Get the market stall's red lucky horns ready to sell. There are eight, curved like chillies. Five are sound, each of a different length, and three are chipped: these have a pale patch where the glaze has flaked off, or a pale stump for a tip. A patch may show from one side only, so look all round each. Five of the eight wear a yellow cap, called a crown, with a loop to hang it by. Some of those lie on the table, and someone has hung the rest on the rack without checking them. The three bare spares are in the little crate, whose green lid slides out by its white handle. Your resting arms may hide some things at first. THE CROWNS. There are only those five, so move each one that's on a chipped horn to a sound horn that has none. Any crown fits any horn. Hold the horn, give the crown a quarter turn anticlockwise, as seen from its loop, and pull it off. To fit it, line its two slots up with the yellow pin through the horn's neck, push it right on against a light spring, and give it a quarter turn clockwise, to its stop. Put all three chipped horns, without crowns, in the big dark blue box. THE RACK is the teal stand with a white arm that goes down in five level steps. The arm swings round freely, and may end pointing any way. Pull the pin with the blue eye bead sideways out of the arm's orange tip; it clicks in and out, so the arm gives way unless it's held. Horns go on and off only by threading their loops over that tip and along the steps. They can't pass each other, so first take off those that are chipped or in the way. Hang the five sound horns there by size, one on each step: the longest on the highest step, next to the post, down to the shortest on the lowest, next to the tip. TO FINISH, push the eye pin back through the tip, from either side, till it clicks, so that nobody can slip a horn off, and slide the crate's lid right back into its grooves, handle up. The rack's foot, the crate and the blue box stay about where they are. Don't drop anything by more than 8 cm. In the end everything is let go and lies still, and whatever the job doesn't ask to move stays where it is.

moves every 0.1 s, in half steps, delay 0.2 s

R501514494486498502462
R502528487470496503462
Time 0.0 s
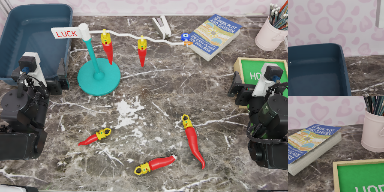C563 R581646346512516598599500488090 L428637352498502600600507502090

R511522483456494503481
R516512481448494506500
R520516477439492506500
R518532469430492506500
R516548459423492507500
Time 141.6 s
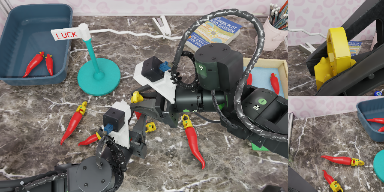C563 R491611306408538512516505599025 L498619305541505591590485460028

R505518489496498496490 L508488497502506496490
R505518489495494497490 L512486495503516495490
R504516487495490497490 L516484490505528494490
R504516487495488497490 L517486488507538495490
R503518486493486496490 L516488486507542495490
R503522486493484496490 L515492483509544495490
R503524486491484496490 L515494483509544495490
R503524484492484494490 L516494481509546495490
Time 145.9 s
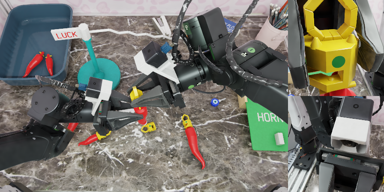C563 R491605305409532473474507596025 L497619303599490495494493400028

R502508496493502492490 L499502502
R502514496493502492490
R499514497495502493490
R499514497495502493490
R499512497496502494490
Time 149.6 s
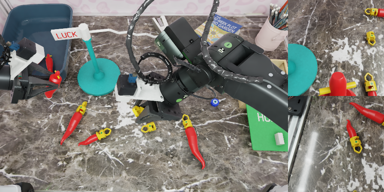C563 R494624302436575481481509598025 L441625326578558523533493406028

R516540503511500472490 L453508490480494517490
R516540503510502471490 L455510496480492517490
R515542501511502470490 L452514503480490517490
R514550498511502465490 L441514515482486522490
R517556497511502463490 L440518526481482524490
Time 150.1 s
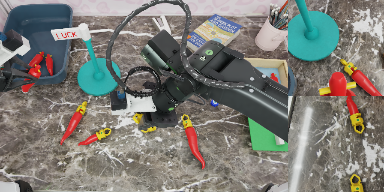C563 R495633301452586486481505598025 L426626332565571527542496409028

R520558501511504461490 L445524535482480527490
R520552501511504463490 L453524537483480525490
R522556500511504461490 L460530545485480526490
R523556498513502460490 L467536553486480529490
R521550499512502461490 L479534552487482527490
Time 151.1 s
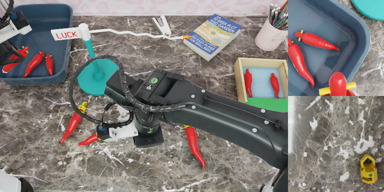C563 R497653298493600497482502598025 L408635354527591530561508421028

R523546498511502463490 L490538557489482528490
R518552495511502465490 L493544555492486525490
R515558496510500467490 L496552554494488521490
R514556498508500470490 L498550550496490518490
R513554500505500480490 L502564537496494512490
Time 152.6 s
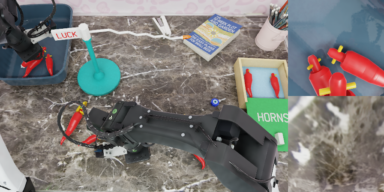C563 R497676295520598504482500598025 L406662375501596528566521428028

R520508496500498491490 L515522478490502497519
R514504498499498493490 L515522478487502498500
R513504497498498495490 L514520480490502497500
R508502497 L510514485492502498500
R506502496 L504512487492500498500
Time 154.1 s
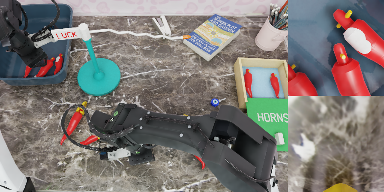C563 R501678295524597503481501598046 L408665372502597522566516426048

R516418499498516499500 L501406489
R517394506502528505500 L502398492
R522400515504542511500 L500414500504500500500
R527416522505552516500 L500440500504500500500
R536438522504556515500 L502478492
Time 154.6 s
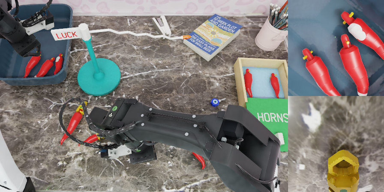C563 R503670295527596502486502599046 L408649373502597524566517427048

R539450517503558513500 L502488492
R541456511501558512500 L501492498
R540456509501558512500 L500494500
R542456510500558513500 L501494503
R541454511500558513500 L499496502
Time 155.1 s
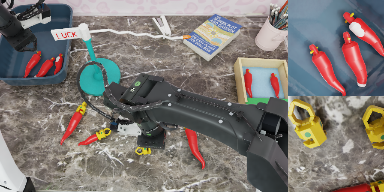C563 R509661300521598498515499599046 L408644372502597523566516427048

R541454511500558513500 L499496502
R539456512500558513500 L499496502
R539456511501558512500
R538458510501556512500
R538456510501556512500
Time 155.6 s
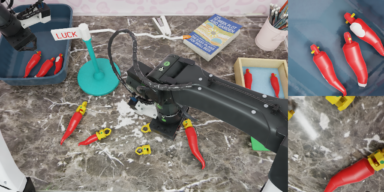C563 R519654305514599492550500586046 L408644372502597524566517427048

R538458510502558514500
R539456511502558514500
R539456512503558513500
R536458513503556513500
R530460511503552513500
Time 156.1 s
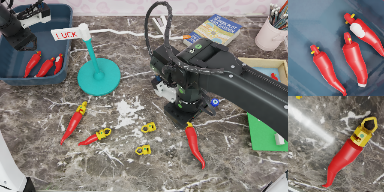C563 R528648309506599490576502564046 L408644372502597524566517427048

R521464508503540513500
R514466507504534511500
R513468506504528511500
R509468509505526512500
R508468511505524512500
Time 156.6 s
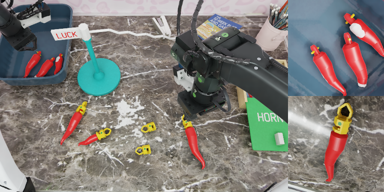C563 R534644311501599489590504543046 L408644372502597524566517427048

R505468509508522511500
R504468511508518511500
R505466513510516512500
R503468513508514511500
R499470511509512509500
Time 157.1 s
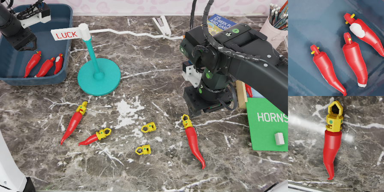C563 R537643312499599488594505532046 L408644372502597524566517427048

R494472508509508509500
R492474507509506509500
R492474507509506509500
R492474507509506509500
R495476506507504508500
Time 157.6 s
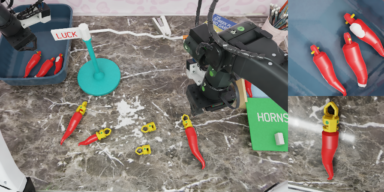C563 R538642313498599489595505529046 L408644372502597524566517427048

R496486504504502504500
R499496502
hold
hold
hold
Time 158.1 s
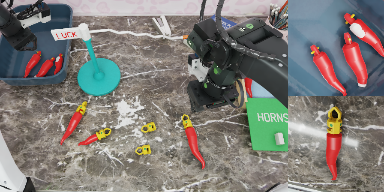C563 R537639314494600493596508528046 L408644372502597524566517427048

hold
R491522509497500505496
R483542521497498510500
R480572526492498512500
R479596525486496511500
R479606525483494512500
R480604523483494512500
R482602522484494510500
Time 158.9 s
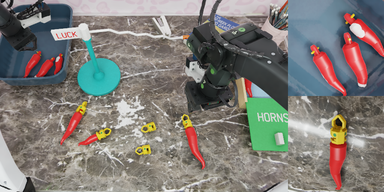C563 R536647316489599488596513525042 L408644372502597524566517427048

R485586517487494509500
R488580512488496507500
R490574506490496506500
R494558504491496505500
R495556497492496503500
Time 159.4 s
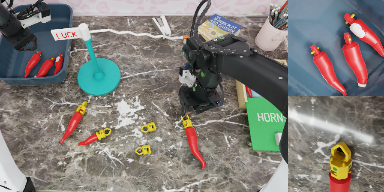C563 R534663320485597479595520524042 L408644372502597524566517427048

R494552495495496502500
R495552491495496502500
R496548489495496502500
R497544487496496500500
R496540485494496499500
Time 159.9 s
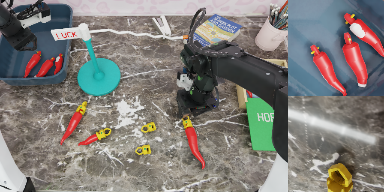C563 R533670321484596477595522523042 L408644372502597524566517427048

R499538484492496498500
R500538482492496498500
R500538478492496498500
R500532478492496498500
R498528481494496499500
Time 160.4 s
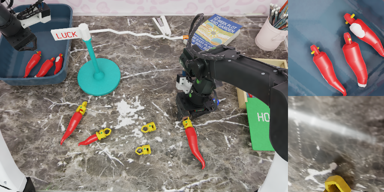C563 R533673320484596476595522523042 L408644372502597524566517427048

R496524485494496499500
R496522485494496499500
R496522485494496499500
R496522485494496499500
R498518486494498499500
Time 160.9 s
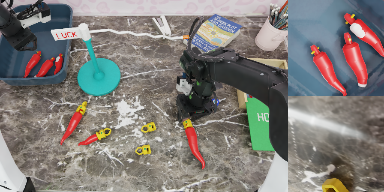C563 R534674319484596476595522523042 L408644372502597524566517427048

R500512491
R499504497
hold
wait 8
R501502498500498500460 L512492484501504489500
R499502497500498500460 L528484467500506478500
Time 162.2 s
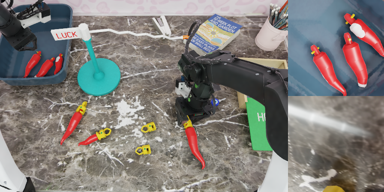C563 R533677318485595473595522523042 L408644372502597524566517427048

R500500500500498500474 L538472441501508467500
R500500500500500500474 L538462423502508461500
R501500498500500500474 L534460418500508460500
R503484495498498499490 L534460418500508460500
R503468490496498498490 L539466417498510459500
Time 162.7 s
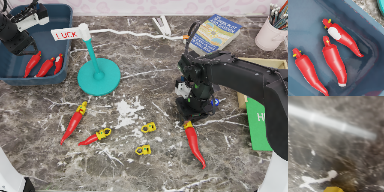C563 R533677318485595473595522523027 L412639365516595525566508425048

R504458488494498499490 L540476419495510460500
R492434498503496508490 L547474418496508458500
R479412512514492518490 L556472418500506455500
R477414515517492520490 L551478429499506462500
R466414519524488528490 L562478437503504457500
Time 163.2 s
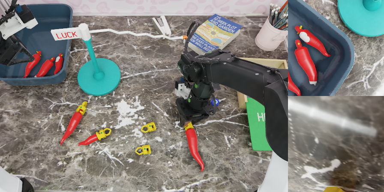C563 R533675316485594470594523525027 L416632352537589527564497423048

R459420520528486534490 L572482444505502453500
R467438517524488528490 L562492455503502462500
R465440516525488530490 L569490465506498461500
R467444513525486530490 L576490473509496460500
R468446511525486530490 L577496471506496461500
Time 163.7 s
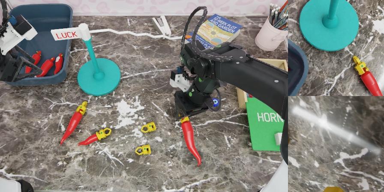C563 R528664319473594480588533535027 L426629340556578528560485422048

R464440514527486531490 L585494473506498461500
R463438515528486534490 L586496475507500459500
R463438515528486534490 L589500473504500460500
R462436514528486534490 L590500471504500460500
R461434516530486535490 L589498473506498461500
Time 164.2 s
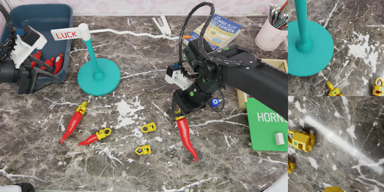C563 R523659319461591487579541546027 L441629333570564532558476422048

R461434516530486535490 L584498475508498462500
R461432516530486535490 L584496479508496462500
R459430515531486537490 L586494484511494461500
R461432516530486535490 L579492490510494462500
R459428515531486537490 L578486492512492461500
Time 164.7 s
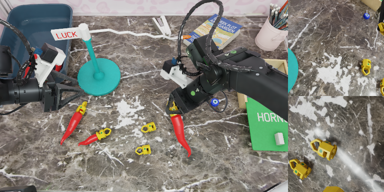C563 R518653320448585493568546557027 L458632325581547534552468421048

R458426517532484538490 L580480497514488458500
R462426514531486537490 L575480497515486461500
R461424516532484538490 L571472497516486459500
R459420515534484539490 L569462501519486456500
R462422514533486537490 L563464498519488458500
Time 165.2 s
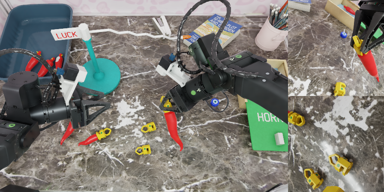C563 R512648321435576497555550567027 L475635317590528535544459420048

R459416515536484540490 L553480493515492470500
R457412515537482543490 L538484490515494478500
R462418514532484538490 L523486494514496485500
R462416513533486537490 L510492498510496489500
R465418512533486537490 L500496504505494494500
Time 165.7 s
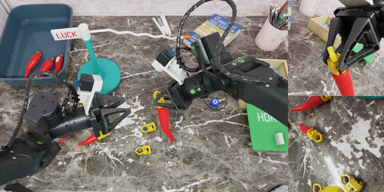C563 R507642322423564500541549577027 L488634313593511534536456417048

R469418509531486536490 L496498503504494496500
R475424510529488532490 L497504501502494496500
R478426509528490529490 L498506499
R479430505527490527490 L496510498
R479430505525490526490 L497508501
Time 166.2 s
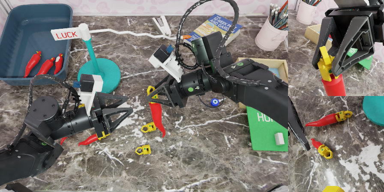C563 R502636323415553500529546584027 L489632313593506535535458416048

R479428505525490526490 L497504501
R482432505526492524490
R486440502522492522490
R488448501518494518490
R490448502517496515490
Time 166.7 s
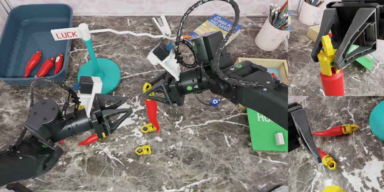C563 R499633324411546500522543588027 L489633313593505537536458417048

R492448503515496514490
R495450502513498513490
R496452503514498512490
R496452503514498512490
R496456503513498511490
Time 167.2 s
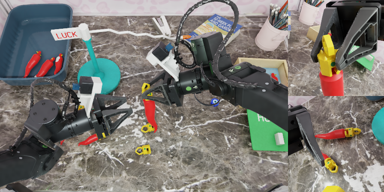C563 R498632323410544499520542589027 L489633313593505537536458417048

R498468504509500509490
R498482504504500504490
R500492504
hold
hold
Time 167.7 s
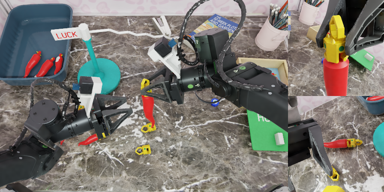C563 R498627323408539501516537591027 L489633313593505537536458417048

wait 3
L507504512501488503500
L512506526500474504500
L528506529502468505500
L534504535502466505500
L525498535504470504500
L522486537506478501500
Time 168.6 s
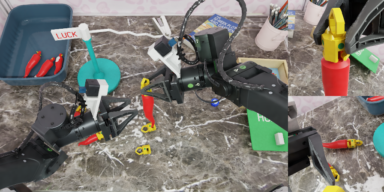C563 R498626323408539501516537591027 L493635313590508543542458420048

L521480535507484499500
L526482528507492499500
L525480521508496497500
L518478518509496495500
L517476515509498495500
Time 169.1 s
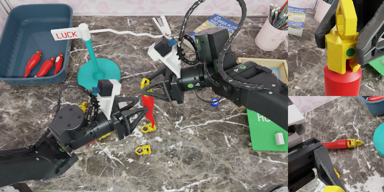C563 R498626323408539500516537591027 L498637316586511550550458424048

L519474516509498495500
L522472518509500495500
L522474518509500495500
L519476516509500495500
L513476513509500495500
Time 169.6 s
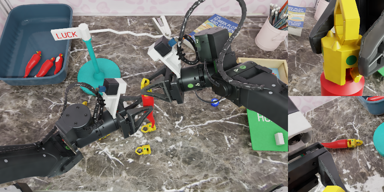C563 R498626323408539500516537591027 L501638317586512550550458424048

L508474511509500495500
L506472510510500494500
L506472510510500494500
L506472510509500495500
L506478510507498495500
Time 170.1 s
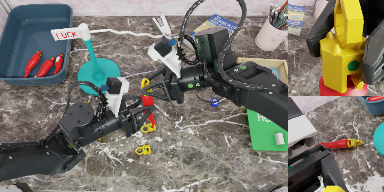C563 R498626323408539500516537591027 L502638317586512550550458424048

L504486506
L501494503
hold
hold
hold
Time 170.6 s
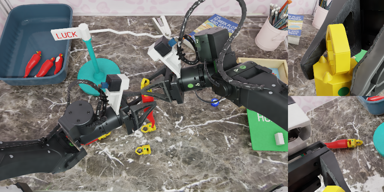C563 R498626323408539500516537591027 L503635319586508551549460423048

L500502500499500502460
L500502500499500502460
L500502500499502502471
L501500498500502500470
L500500500500502500470
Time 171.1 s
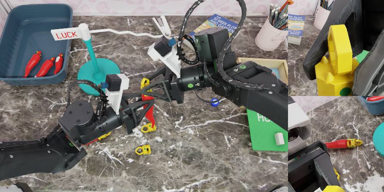C563 R498626323408539501516537591027 L503635319585508551550460423030

hold
hold
R500502500500500500514
R500502500500500500512
R500502500500500500511 L502500496
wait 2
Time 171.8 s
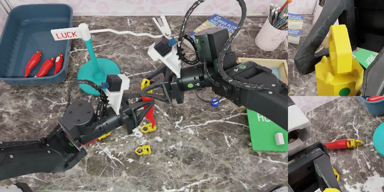C563 R498626323408539501516537591038 L503635318586509550549460423030

hold
R515500492498498499500
R531498486496496498500
R550488485496496498500
R563474482497494501500
R559466485
R549466486502498501500
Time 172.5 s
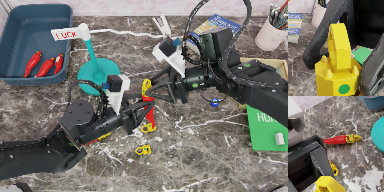C563 R502627324408540500517539590038 L503635318586509550549460423030

R545484482495500497500
R549500482487504494500
R563510489481510488500
R577516498478516487500
R573516496478516485500
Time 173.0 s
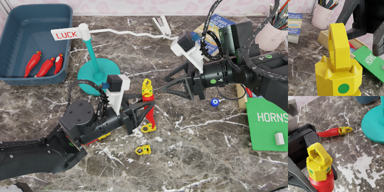C563 R513626326410543503523541588038 L503636318586509550549460423030

R574524499477516484500 L509508513499490506490
R575530501476518481500 L519516525497480514490
R573532505478518482500 L522524533496474518490
R576536504474518480500 L540532536493470523490
R578536505473518482500 L551542541492466530490
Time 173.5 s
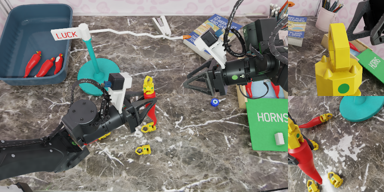C563 R528629330415551511539547579038 L505634320584509554553462424030

R573534505475518483500 L557542539492466530490
R574536503473520482500 L557538542494464530490
R575536501473520482500 L554538544493462532490
R572532504472518484500 L550536543494464530490
R574532503472520484500 L546536547494462530490
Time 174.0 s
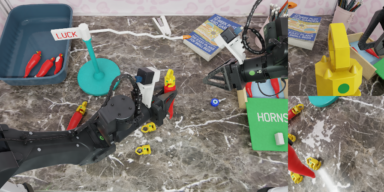C563 R543635336423562517555551566038 L520636327572518567568468434030

R574534503470520483500 L541542552496460531490
R570532499472518484500 L537544552494462530490
R573532501470520483500 L532546556495464529490
R576534500468522484500 L525546562495464529490
R572532498469522487500 L524544561495464524490
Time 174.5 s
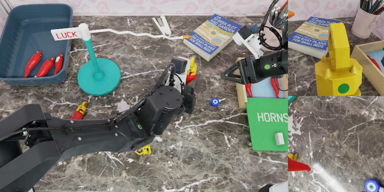C563 R559641342433571520570552550038 L534637337555525580583477450030

R571532497469524487500 L517548564495464524490
R570532494467524486500 L511552568493464523490
R569530496467522486500 L508552571493466523490
R572532498467524486500 L503552575492466521490
R573534496464526487500 L500552580492464521490
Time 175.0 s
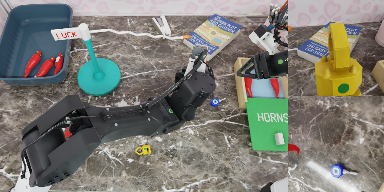C563 R575646347444580520581549532038 L543640351537528589593485466030

R569532492466524488500 L495550578493464519490
R561528490470522489500 L485548562494470517490
R549524486472518493500 L477544542493476514490
R538520486474516494500 L474538530494482513490
R531518486475512497500 L479530525496484509490
